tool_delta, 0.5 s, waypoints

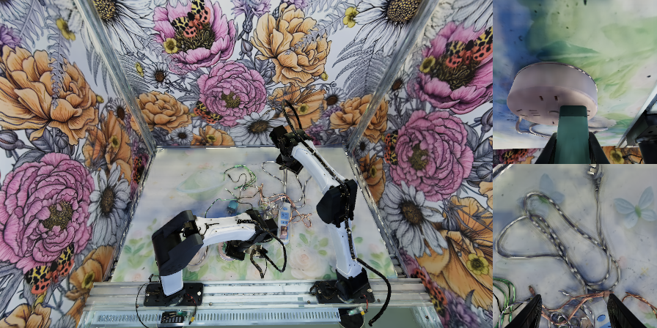R 206 711 583, 27 91 31, 77 -1 -63, 61. L -56 823 267, -40 91 7, -20 -1 -98, 26. Camera 887, 1 76 64, 100 -1 0

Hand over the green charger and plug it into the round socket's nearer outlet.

R500500500500500499501 L500500500500500500517
